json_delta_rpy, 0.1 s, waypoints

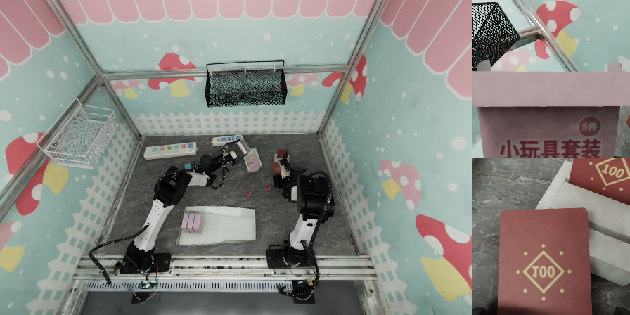R 404 -331 17, 81 12 -57, 21 -97 9, 78. L 468 -120 180, 36 -86 36, -60 -51 -61, 65. Camera -152 -93 922, 60 0 -80, -3 -100 -2

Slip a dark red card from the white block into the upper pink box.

{"right": {"position": {"x": 0.0, "y": 0.0, "z": -4.0}, "rotation": {"roll": -0.1, "pitch": 0.0, "yaw": 0.4}, "grip": 0.79}, "left": {"position": {"x": 0.0, "y": 0.2, "z": 0.0}, "rotation": {"roll": 0.0, "pitch": 0.1, "yaw": 0.3}, "grip": 0.65}}
